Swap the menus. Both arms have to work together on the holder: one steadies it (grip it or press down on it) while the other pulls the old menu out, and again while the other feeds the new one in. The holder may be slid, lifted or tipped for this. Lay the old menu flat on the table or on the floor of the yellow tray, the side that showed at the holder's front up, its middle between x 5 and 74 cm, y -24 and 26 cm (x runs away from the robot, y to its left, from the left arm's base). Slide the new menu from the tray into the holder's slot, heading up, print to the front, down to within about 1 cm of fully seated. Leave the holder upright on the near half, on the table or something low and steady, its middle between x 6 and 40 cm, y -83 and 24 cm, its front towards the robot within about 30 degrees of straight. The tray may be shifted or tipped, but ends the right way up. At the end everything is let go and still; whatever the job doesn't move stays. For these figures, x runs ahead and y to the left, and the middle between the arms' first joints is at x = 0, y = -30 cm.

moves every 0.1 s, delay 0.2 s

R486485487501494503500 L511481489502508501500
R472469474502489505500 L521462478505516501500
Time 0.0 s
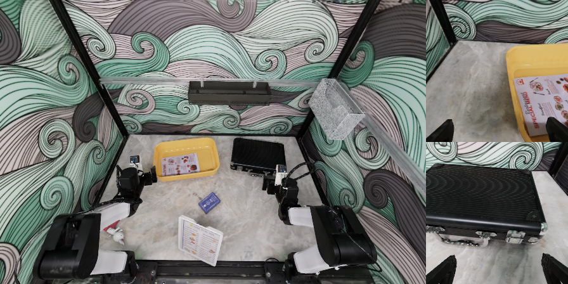C548 R579692368507542590600497494091 L419682373489541591599500512092

R460456463503484508500 L532448468507523502500
R454454460503482509500 L540447464508527502500
R454471458498481510500 L540472467504530503491
R453488455493481509500 L539492472500532504491
R452499455491480509495 L537505476500533504484
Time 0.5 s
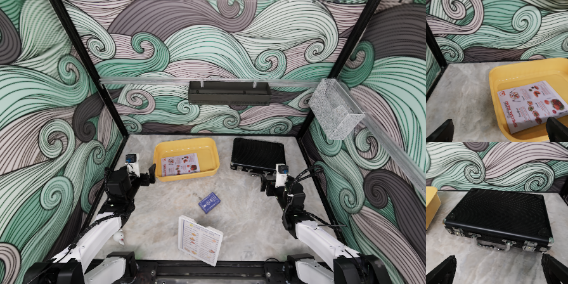C548 R567672359490530595599502510091 L427662365507528596600501492090

R451501455492479509495 L537506477502534504488
R451501457494479510493 L540503477505535504483
R451500458495479510500 L541498478508536503489
R451497459496479510494 L542496478510536503483
R452493460498480510500 L541495478512536503489
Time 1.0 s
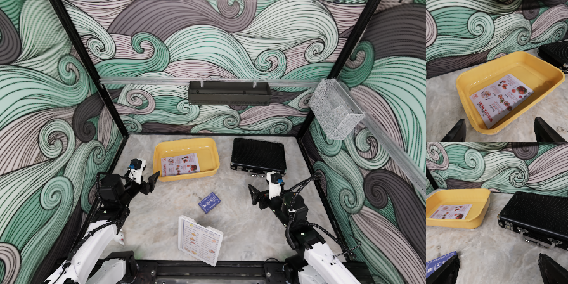C548 R547663343460526588592513538084 L439661358540527588590505457065

R453489461499481510494 L540494477512536503483
R454489462500481510500 L539493477513536502489
R456486464501483511494 L538492476514536502483
R457482466502484512500 L537490477515536502488
R461478471503487512494 L534486479515533502483
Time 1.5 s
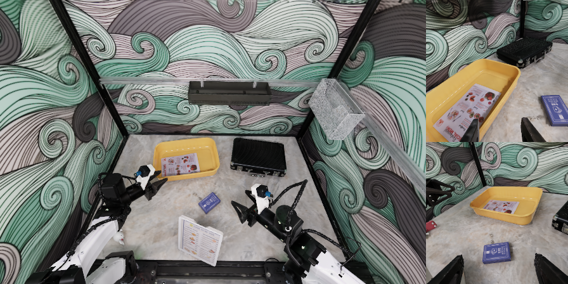C548 R526659325431520569572522566075 L452662351572521566566511425038

R465478476503489512500 L532484480515530501489
R475479485503493511500 L526486483512524501494
R481479490503495510500 L520491485508520500500
R491481497503499509500 L512493489505513500500
R496484499502500507500 L508494492503509499500
